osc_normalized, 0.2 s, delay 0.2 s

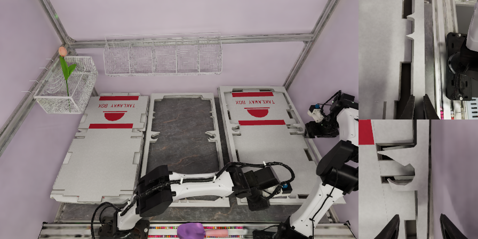R 424 -497 123, 20 -1 -98, 8 -100 3, 55. L 121 -228 120, -1 -59 -81, -99 -9 7, 13. Camera -93 46 876, 60 8 -79, 9 -100 -3

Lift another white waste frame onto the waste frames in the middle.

[0.003, 0.001, 0.003, -0.001, 0.001, -0.008, -0.19, 0.000, 0.000, 0.000, 0.000, 0.000, 0.000, 1.00]
